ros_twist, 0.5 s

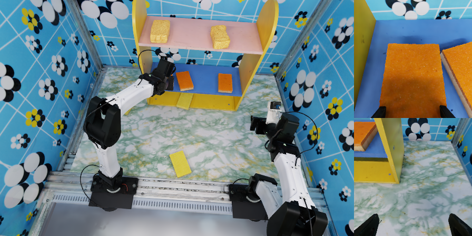R 296 -341 163, 87 0 -49, 0 -100 0, 89. L 471 120 183, 73 0 -68, -2 -100 -2, 56. Camera -175 25 871, 53 2 -85, 6 -100 1

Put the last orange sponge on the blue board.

right_twist: {linear: {x: 0.000, y: 0.000, z: 0.000}, angular: {x: 0.00, y: 0.00, z: 0.00}}
right_gripper: {position: 0.090}
left_twist: {linear: {x: 0.016, y: 0.006, z: -0.040}, angular: {x: 0.01, y: 0.03, z: 0.03}}
left_gripper: {position: 0.052}
